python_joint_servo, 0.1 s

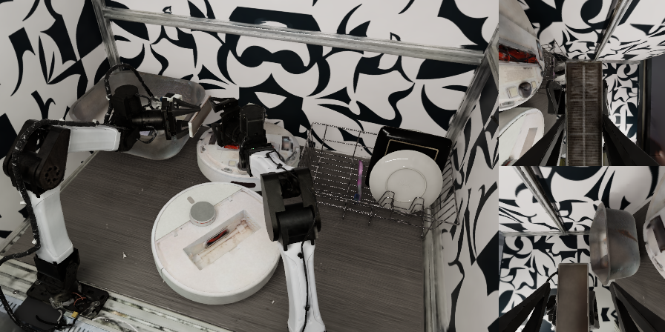R joints 32 126 98 26 -26 90, 512 98 263, 53 85 -4, -3 -2 -100, 82. L joints -2 104 68 37 61 -91, 466 132 274, 44 -90 -1, 2 0 100, 47. Camera -285 -271 892, 68 23 -69, 31 -95 0
right.servo_j([0.558, 2.200, 1.716, 0.449, -0.459, 1.579])
right.gripper.move(0.082)
left.servo_j([-0.031, 1.810, 1.184, 0.653, 1.061, -1.589])
left.gripper.move(0.047)

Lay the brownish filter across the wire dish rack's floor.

right.servo_j([0.576, 2.191, 1.711, 0.452, -0.421, 1.581])
right.gripper.move(0.084)
left.gripper.move(0.036)
